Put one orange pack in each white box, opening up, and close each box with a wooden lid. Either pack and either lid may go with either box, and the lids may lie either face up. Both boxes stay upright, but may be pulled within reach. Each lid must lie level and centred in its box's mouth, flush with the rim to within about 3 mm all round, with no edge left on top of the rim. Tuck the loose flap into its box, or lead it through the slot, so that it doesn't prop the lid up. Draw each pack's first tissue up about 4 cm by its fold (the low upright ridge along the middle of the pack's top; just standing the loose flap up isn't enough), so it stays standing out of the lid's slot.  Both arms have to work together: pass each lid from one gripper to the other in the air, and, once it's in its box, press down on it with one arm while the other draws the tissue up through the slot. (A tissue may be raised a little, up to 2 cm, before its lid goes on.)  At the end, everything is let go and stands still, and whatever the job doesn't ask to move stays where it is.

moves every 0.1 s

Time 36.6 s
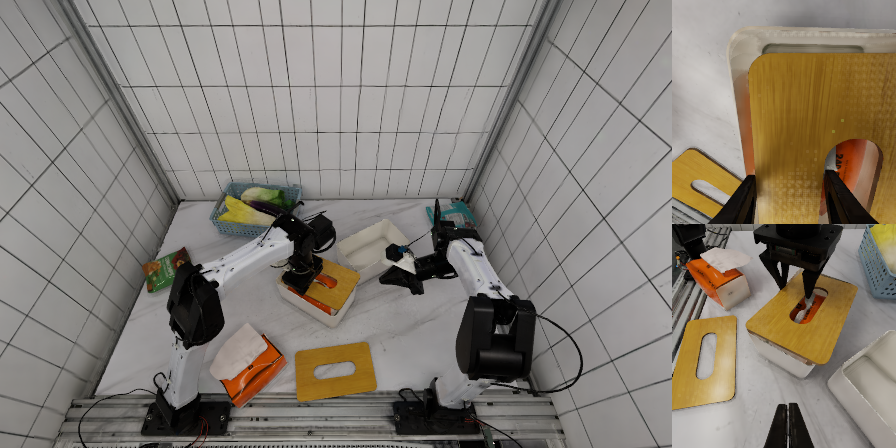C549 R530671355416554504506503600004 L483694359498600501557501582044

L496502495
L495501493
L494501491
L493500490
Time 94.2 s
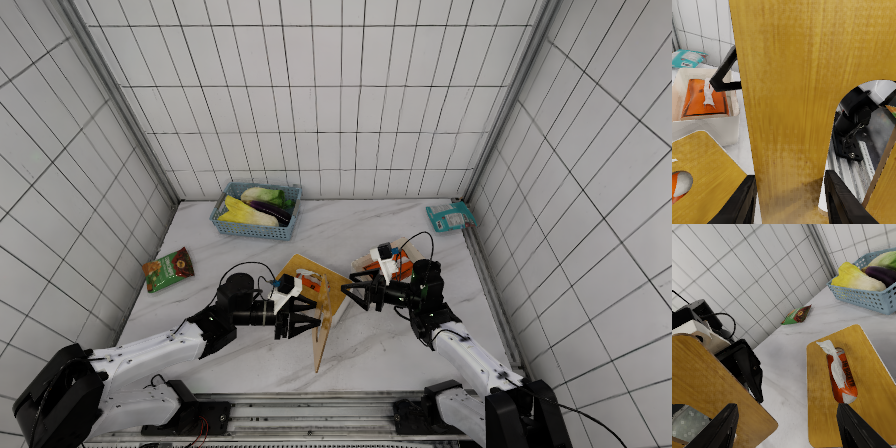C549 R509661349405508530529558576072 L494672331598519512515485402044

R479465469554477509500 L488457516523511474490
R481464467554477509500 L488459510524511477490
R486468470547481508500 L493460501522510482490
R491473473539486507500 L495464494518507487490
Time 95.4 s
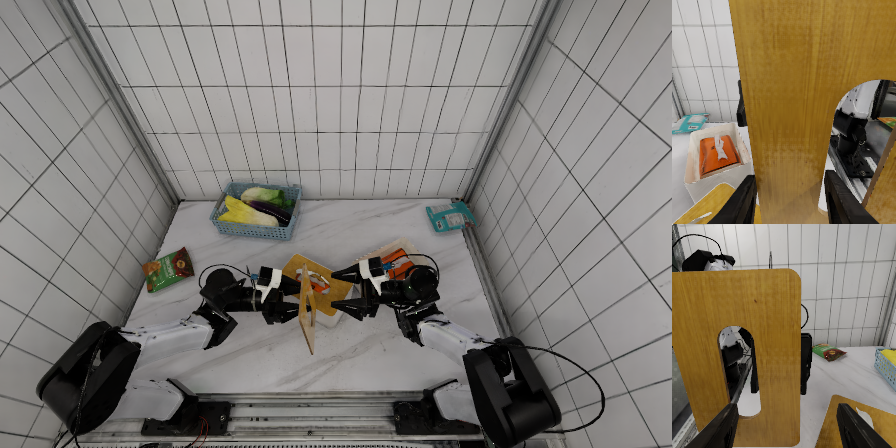C549 R501649338401490501501507600072 L490661334600494503503505400044

R502496498503500501500 L501500502
L501501502
L501502502
R500502500 L501502502
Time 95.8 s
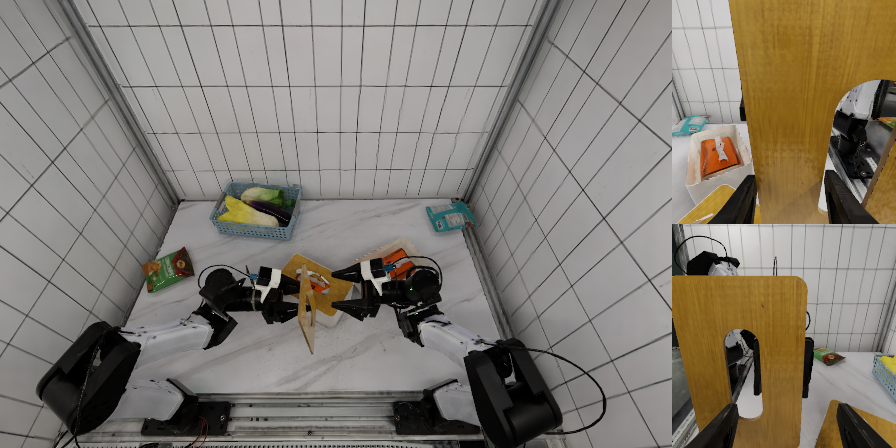C549 R501648337401489501500503600072 L490661334600494503503505400044

R500502500 L501502502
R500502500 L501502502
R500502500 L501501502
R500503500 L501501502
R500503500
R500502501
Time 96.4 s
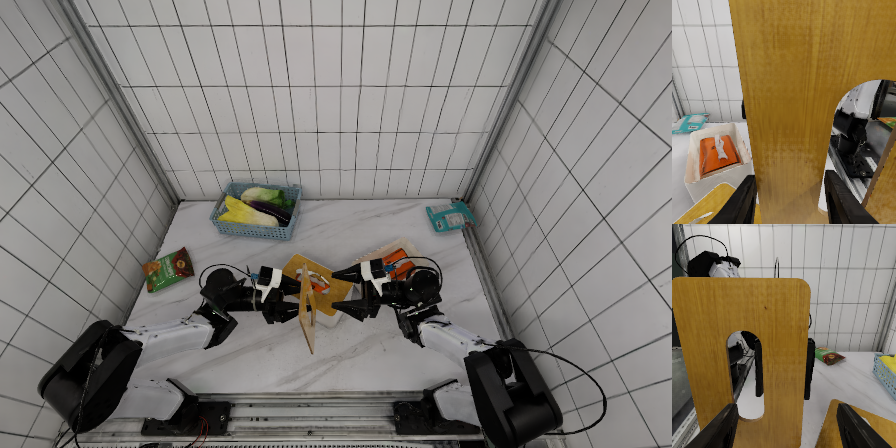C549 R501649337401489501500504600072 L490661335600494503503505400044

hold
hold
hold
hold
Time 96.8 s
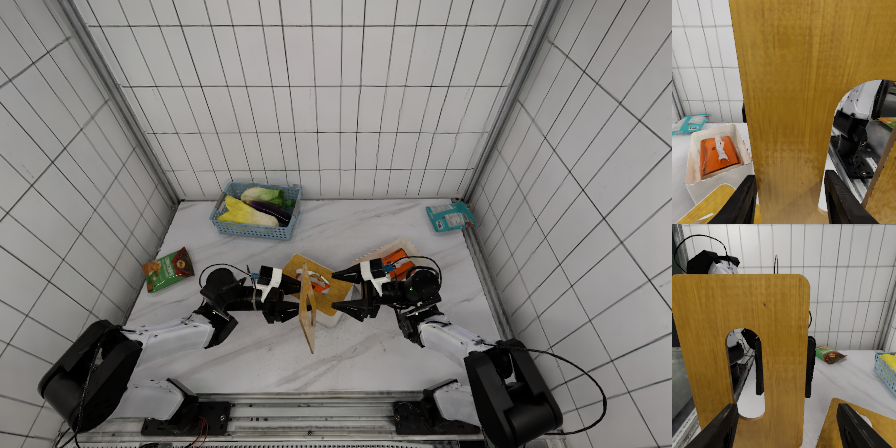C549 R501649337401490501500505600072 L491661335600494503503505400044

hold
R493498500
R486497499
R477494500501502500500
R471490502503503500500
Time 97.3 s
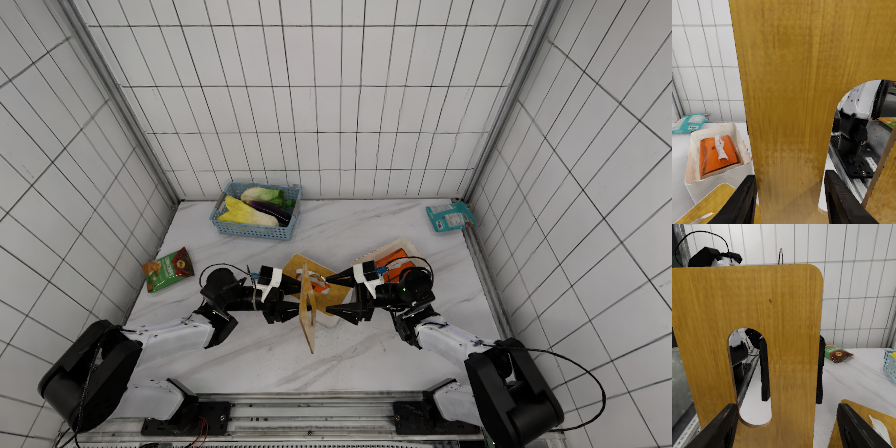C549 R497650335400491498498507600072 L491661335600494503503505400044

R473488506504504501500
R477489509503505501500
R482493511502505501500
R484495510501504501500
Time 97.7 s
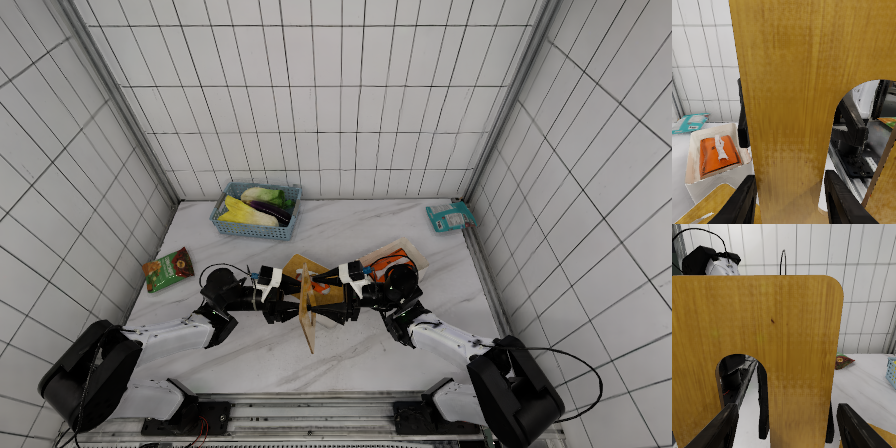C549 R490648335400491499499505600072 L491661335600494503503505400044

R489495510501504501500
R493494508502503501500
R496493507502503501500
R496493506503502501500
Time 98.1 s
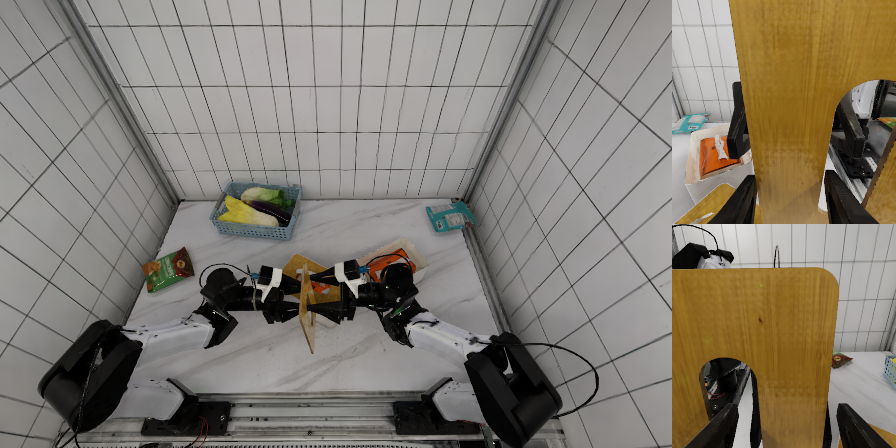C549 R488649336400491501501506600072 L491661335600494503503505400044

R497493505503501501500
R497492504503501502500
R497494504
R498497502
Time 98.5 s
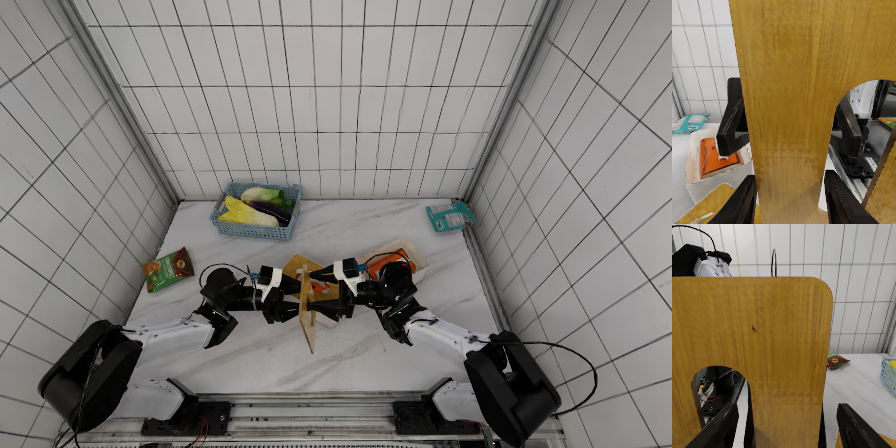C549 R488648337400491502502505600072 L491661335600494503503505400044

R499497501
R500496500
R500496499
R500498499
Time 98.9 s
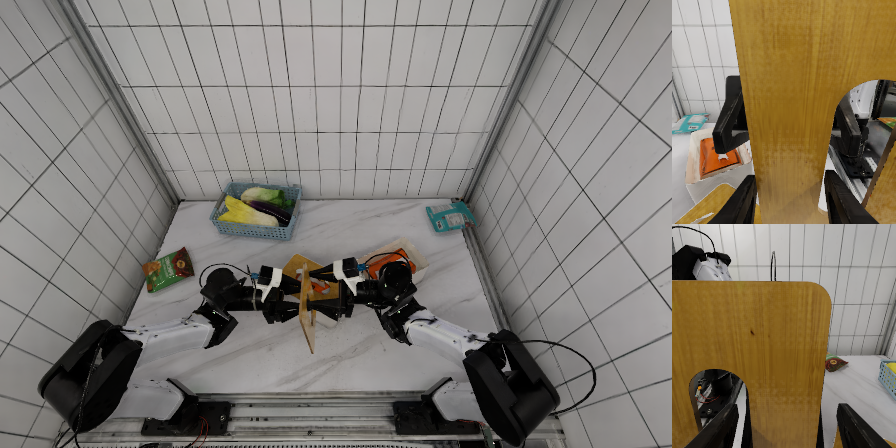C549 R487647337401490502502504600072 L491661335600494503503505400044

hold
hold
hold
hold
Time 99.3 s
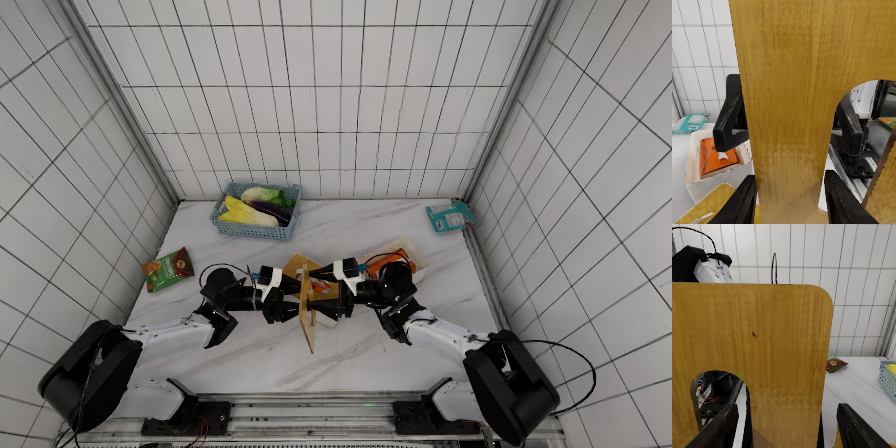C549 R487647337401490502502503600072 L491661335600494503503505400044

R500501500499500499460
R500500500500500499460
R500501500499500499460
R500501501499500499460
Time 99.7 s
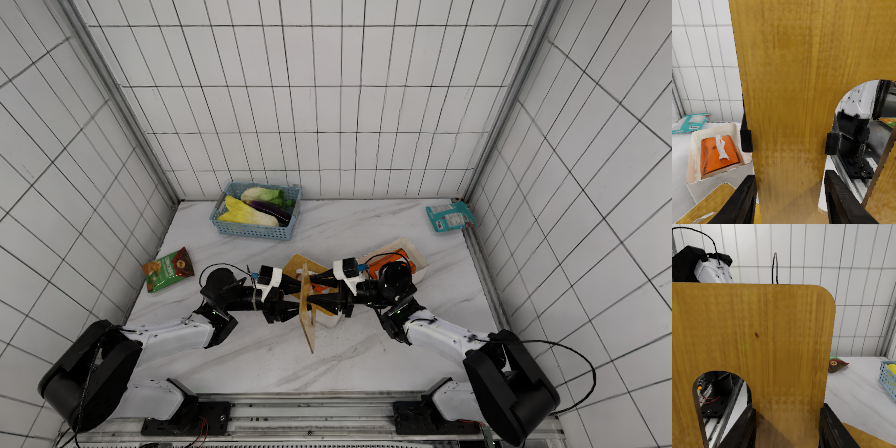C549 R487647337401490502502503600044 L491661335600494503503505400044

R501501500499500500460
R501501500499500500460
R501501500
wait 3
L500500500500500500521
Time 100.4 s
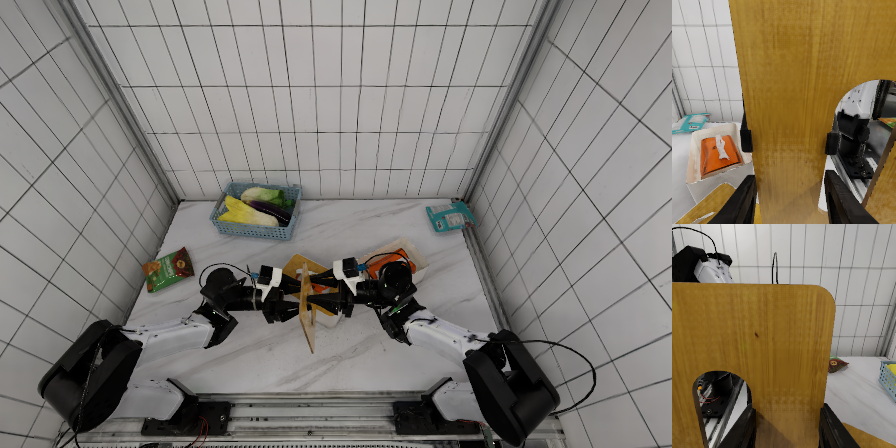C549 R487647337401490502502503600044 L491661335600494503503505400044

L500500500500500500521
L500500500500500500519
hold
hold
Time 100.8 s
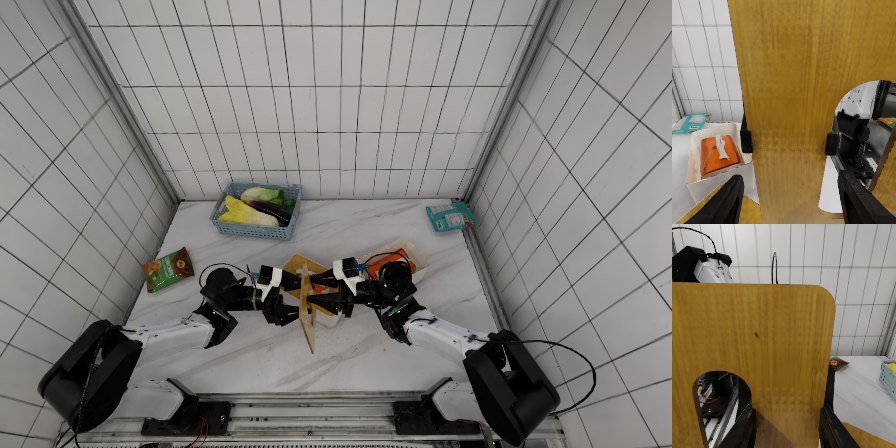C549 R487647337401490502501504600044 L491661335600494503503505400063

hold
L492500500
L484501500
L472502500496496501500
L463503497493494502500
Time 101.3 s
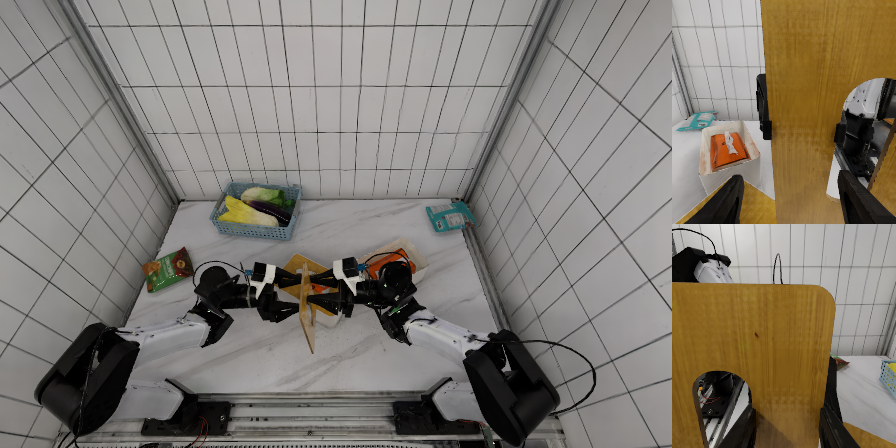C549 R487647337401490502501504600044 L485660338600494507508504400063

R503502502497502499490 L471504495485488505500
R507504505492505498490 L484507497478483507500
R516509512481511495490 L495514501472478510493
R524513519471517493490 L499522508468473513493
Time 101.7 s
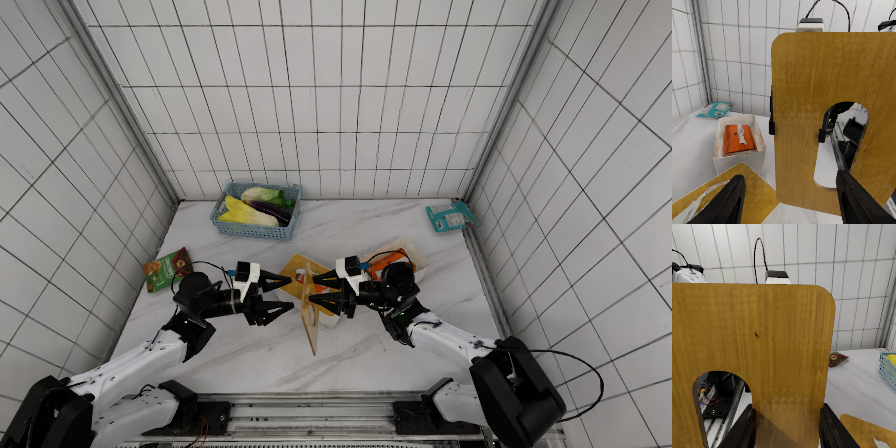C549 R490647338401492507506512599044 L480656335598498522522493403059

R529518525463521491490 L498527515468468517475
R530525527458523489490 L496524519471465519479
R530531529454524488490 L492522519476463522468
R531532529453525488490 L489524519479462525478
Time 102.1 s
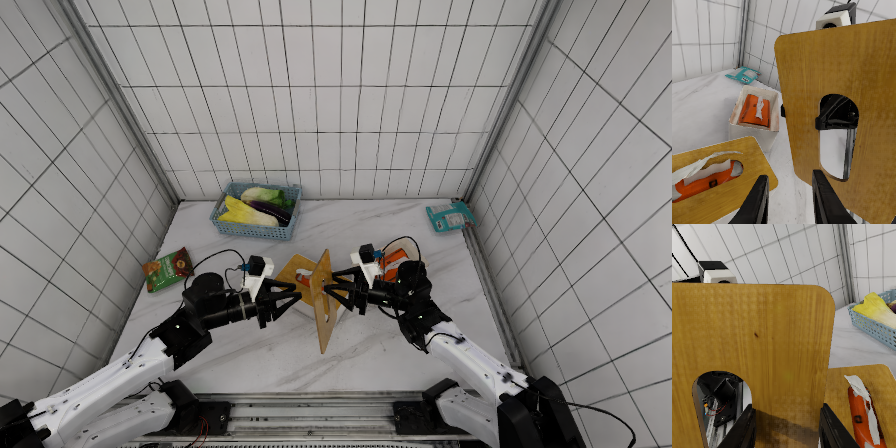C549 R500653346405507530530545584044 L483657337587520544548476416021

R533527530453527489490 L485525519484462527481
R535524528454528489490 L482524519489462529492
R538525526454530489490 L480525519494462531500
R540527525454531488490 L478522518499462533500
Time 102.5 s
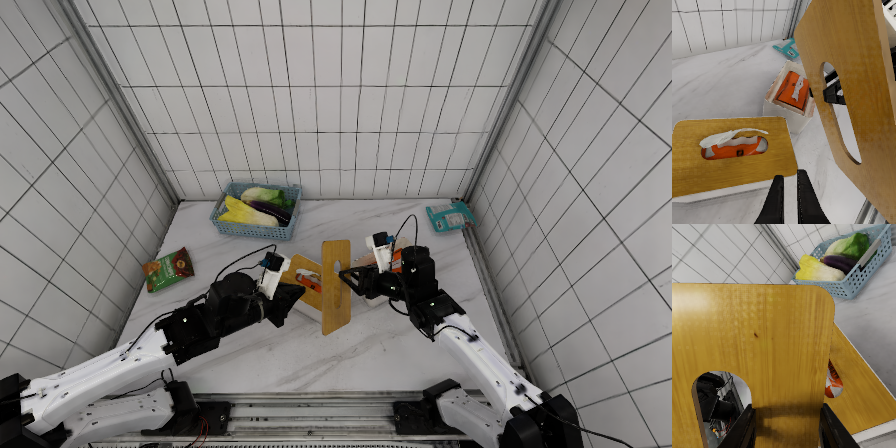C549 R511659356418533547555569547044 L484661340563545563575485436005

R541530524453533487490 L477517516502467529500
R542532523453534487490 L475512514503472524500
R544532521454535486490 L475508511503480516500
R546530519456536485490 L478505508503486510500
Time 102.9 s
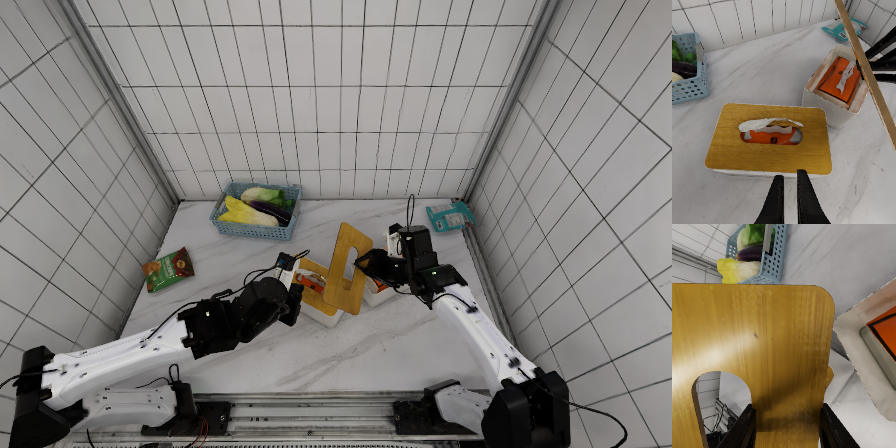C549 R524668366441564550570571492044 L481664343537554575589503454005

R547529518457536484490 L484503504502491506500
R548528517458537483490 L489501502501495504500
R549527515460537481490 L493501501501497503500
R549527513460537480490 L494500501501497502500
